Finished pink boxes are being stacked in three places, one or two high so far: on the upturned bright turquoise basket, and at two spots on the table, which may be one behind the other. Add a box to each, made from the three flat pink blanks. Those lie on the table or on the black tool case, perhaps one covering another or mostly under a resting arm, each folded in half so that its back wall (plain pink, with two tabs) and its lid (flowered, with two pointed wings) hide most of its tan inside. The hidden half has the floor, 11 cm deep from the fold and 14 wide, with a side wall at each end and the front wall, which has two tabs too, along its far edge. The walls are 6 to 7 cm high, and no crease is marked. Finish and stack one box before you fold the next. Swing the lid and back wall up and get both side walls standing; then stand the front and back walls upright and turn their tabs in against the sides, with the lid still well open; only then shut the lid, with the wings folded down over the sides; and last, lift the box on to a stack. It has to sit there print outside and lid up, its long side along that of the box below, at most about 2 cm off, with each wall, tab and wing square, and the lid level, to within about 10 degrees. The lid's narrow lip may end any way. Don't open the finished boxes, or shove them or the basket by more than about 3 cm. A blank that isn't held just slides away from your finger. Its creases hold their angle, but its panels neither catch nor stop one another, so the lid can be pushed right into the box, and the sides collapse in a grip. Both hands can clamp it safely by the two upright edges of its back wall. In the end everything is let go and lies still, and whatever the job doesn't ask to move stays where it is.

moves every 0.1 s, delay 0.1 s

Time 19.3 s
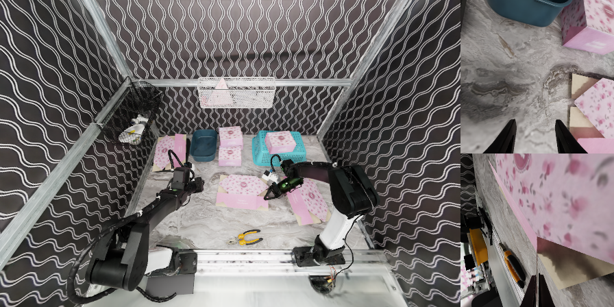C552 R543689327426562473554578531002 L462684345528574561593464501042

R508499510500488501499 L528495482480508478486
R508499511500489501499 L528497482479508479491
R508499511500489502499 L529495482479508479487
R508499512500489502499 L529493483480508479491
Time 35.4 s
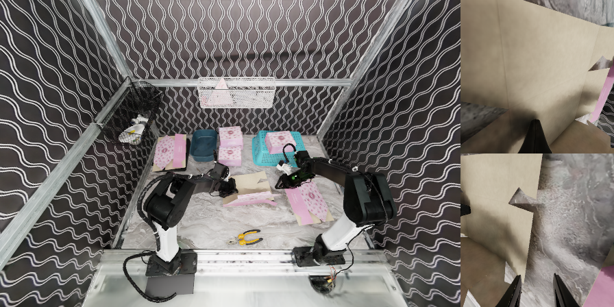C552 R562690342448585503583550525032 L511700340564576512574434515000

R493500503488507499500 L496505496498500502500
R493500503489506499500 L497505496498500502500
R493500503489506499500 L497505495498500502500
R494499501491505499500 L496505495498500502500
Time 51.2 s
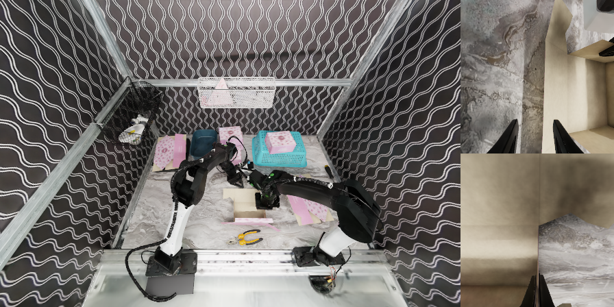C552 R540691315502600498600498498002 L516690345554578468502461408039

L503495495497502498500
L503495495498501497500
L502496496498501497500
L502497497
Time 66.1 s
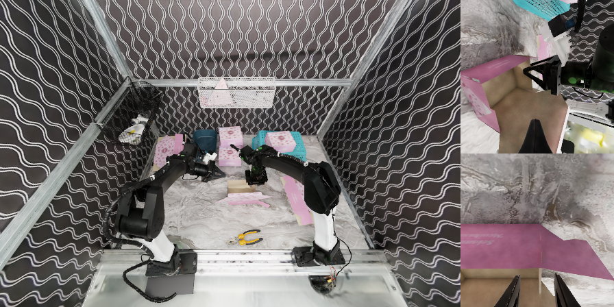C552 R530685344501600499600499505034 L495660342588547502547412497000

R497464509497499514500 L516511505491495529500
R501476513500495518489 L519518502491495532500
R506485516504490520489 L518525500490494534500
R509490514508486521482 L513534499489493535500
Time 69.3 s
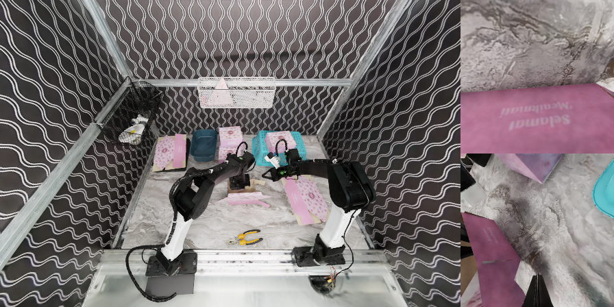C552 R545691360424562517559556559000 L515697342513599500599487506000

R496498494500497505500 L491518494497499507500
R497499494500497504500 L493514495498499506500
R498500495500498503500 L495508497499499503500
R499501497 L497504498
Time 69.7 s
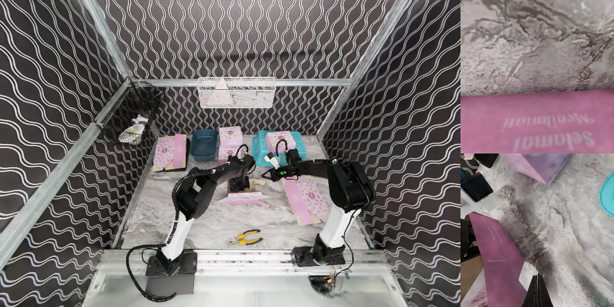C552 R544690359421559516555557561000 L514701341508600499599492506000

L497504498
L497504498
L497504498
L497504498
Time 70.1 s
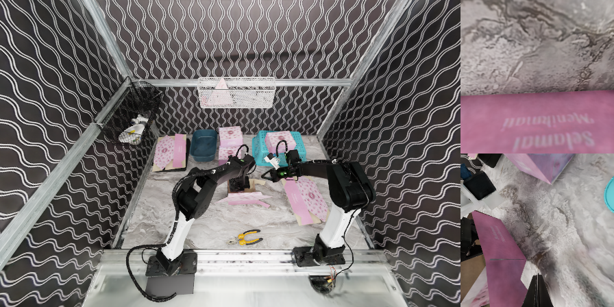C552 R543690359420558516554558561000 L514701341508600500599492507000

L497504498
R502500489496499503500 L498504499
R504500479492499506500 L500504500
R503500467487499508500 L500504500
R500498462483500509500 L500504500
R489491464482502510500 L500504500
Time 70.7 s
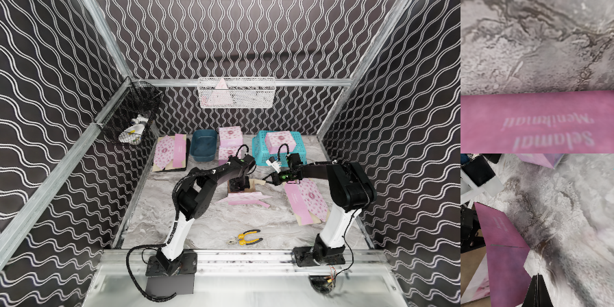C552 R545693352417555511551565556000 L514701341508600500599492507000

R481485469481504510500 L500504500
R473482479482505508500 L500504500
R466482485483506507500 L500504500
R469484491487506506500 L500504500
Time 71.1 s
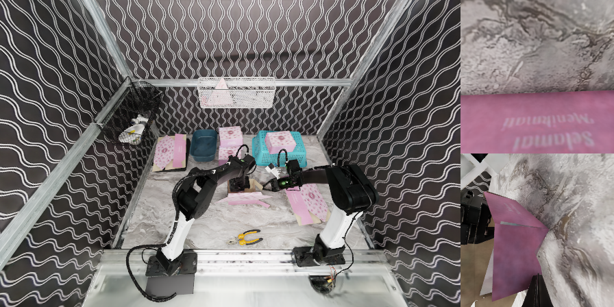C552 R540693343414550503547579540000 L514701341508600500599492507000

R476486494490506506500 L500504500
R484486499494505504500 L500504500
R488487502498504503500 L500504500
R506486499496505503500 L500504500
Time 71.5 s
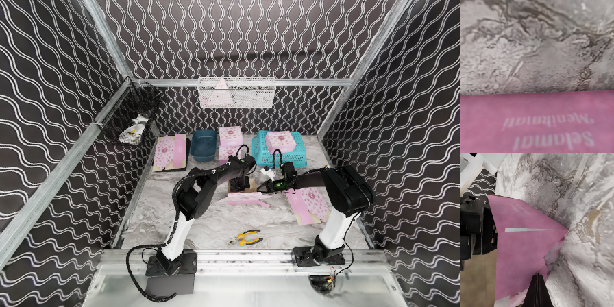C552 R534693340412547501546584528000 L514701341508600500599492507000

R523487495493506503500 L500504500
R536486492490507503500 L500504500
R530487493492506503500 L500504500
R528489483491504503500 L500504500
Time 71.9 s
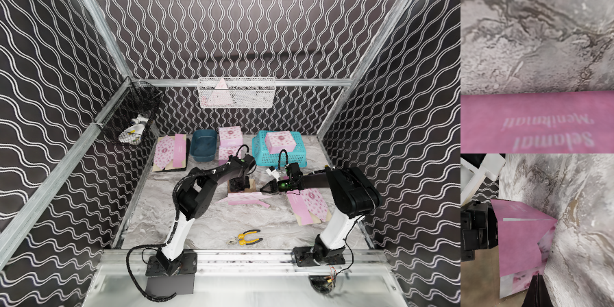C552 R541692340411545505545587518000 L514701341507600500599493507000

R527490474490502504500 L500504500
R533489470488503505500 L500504500
R524490478491502504500 L500504500
R517491469491501503500 L500504500
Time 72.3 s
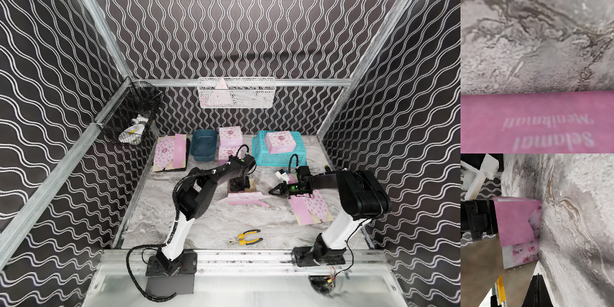C552 R552691335410543507543590506000 L514701341507600500599493507000

R512492460492501502500 L500504500
R512492457492502502500 L500504500
R506492456495502501500 L500504500
R497492456 L500504500
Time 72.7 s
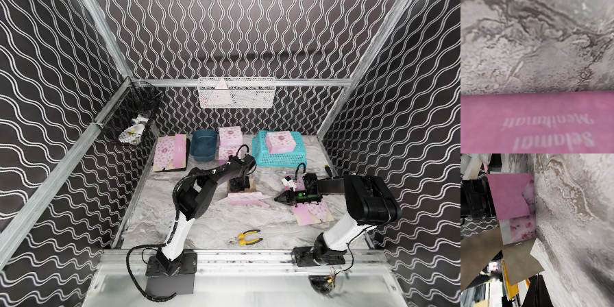C552 R556690324409542506542591498000 L514701341507600500599493507000

R494493459 L500504500
R480492479 L500504500
R467491498 L500504500
R468490507 L500504500
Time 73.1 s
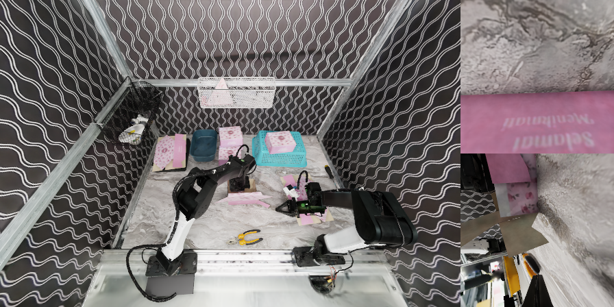C552 R553690312409542504542591497000 L514701341507600500599493507000

R479494520499503501500 L500504500
R489499527499505500500 L500504500
R495502531499502500500 L500504500
R497500536501499500500 L500504500
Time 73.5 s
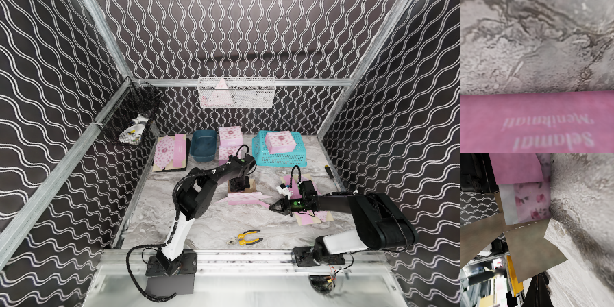C552 R546689315408540503540592495000 L514701341507600500599493507000

R495497542503495501500 L500504500
R493496540503492501500 L500504500
R487495534502490501500 L500504500
R482495528501490500500 L500504500
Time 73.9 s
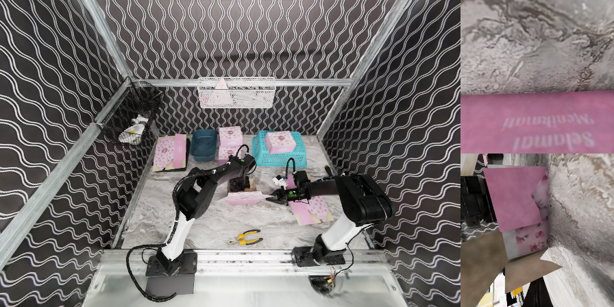C552 R545691328408540500540592498000 L514701341507600500599493507000

R474494520500489500500 L500504500
R468495513499488500500 L500504500
R471496506498491500500 L500504500
R477496502498494500500 L500504500
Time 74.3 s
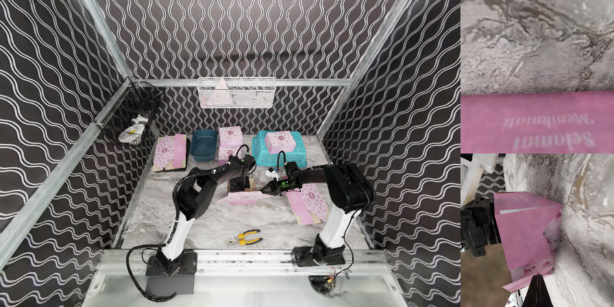C552 R538690337409540491539592505000 L514701341507600500599493507000

R485496499497497500500 L500504500
R489496501 L500504500
R506496497499502500500 L500504500
R522495493499504500500 L500504500
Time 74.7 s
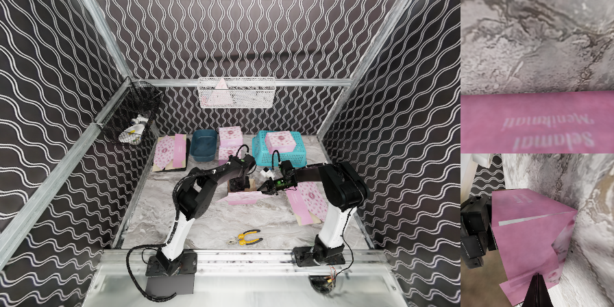C552 R534691336409540487539592505000 L514701341507600500599493507000

R532496488499505500500 L500504500
R533489480501508501500 L500504500
R527484472502510503500 L500504500
R518479463502510504500 L500504500
